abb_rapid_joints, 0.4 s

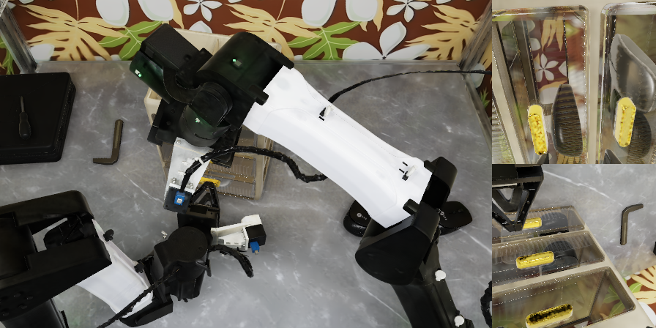R joints 59 122 142 -83 10 -114, 273 90 263, 37 28 -88, 13 93 35, 74. L joints -61 100 18 72 -51 85, 278 71 110, 98 -16 -13, -12 7 -99, 32. Camera -125 4 779, 57 0 -82, 0 -100 0
T_ROB_R: MoveAbsJ [58.5,122.3,141.8,-82.6,10.5,-113.5], vmax, fine, tool0;
T_ROB_R: g_MoveTo 73.8;
T_ROB_L: MoveAbsJ [-61.1,100.3,18.3,71.8,-51.0,84.7], vmax, fine, tool0;
T_ROB_L: g_MoveTo 32.5;

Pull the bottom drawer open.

T_ROB_R: MoveAbsJ [58.5,122.6,142.2,-83.0,10.5,-113.4], vmax, fine, tool0;
T_ROB_R: g_MoveTo 74.7;
T_ROB_L: MoveAbsJ [-65.4,108.6,17.9,77.5,-61.6,79.2], vmax, fine, tool0;
T_ROB_L: g_MoveTo 26.1;
